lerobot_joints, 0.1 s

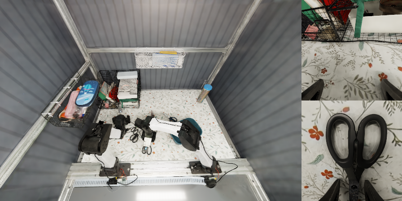R joints 60 131 103 -67 -9 -109, 181 76 16, -18 2 -98, 19 98 -1, 37. L joints -5 100 25 45 -20 0, 391 322 33, 84 26 -47, 21 -96 -17, 90. Camera -51 59 798, 63 -1 -77, -2 -100 -1
{"right_j1.pos": 60.4, "right_j2.pos": 130.7, "right_j3.pos": 103.5, "right_j4.pos": -66.5, "right_j5.pos": -8.9, "right_j6.pos": -108.6, "right_grip.pos": 42, "left_j1.pos": -5.4, "left_j2.pos": 99.6, "left_j3.pos": 24.5, "left_j4.pos": 45.4, "left_j5.pos": -20.2, "left_j6.pos": 0.3, "left_grip.pos": 100}

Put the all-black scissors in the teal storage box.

{"right_j1.pos": 60.3, "right_j2.pos": 130.8, "right_j3.pos": 103.1, "right_j4.pos": -65.0, "right_j5.pos": -8.6, "right_j6.pos": -107.7, "right_grip.pos": 41, "left_j1.pos": -5.4, "left_j2.pos": 99.6, "left_j3.pos": 24.5, "left_j4.pos": 45.4, "left_j5.pos": -20.2, "left_j6.pos": 0.3, "left_grip.pos": 100}
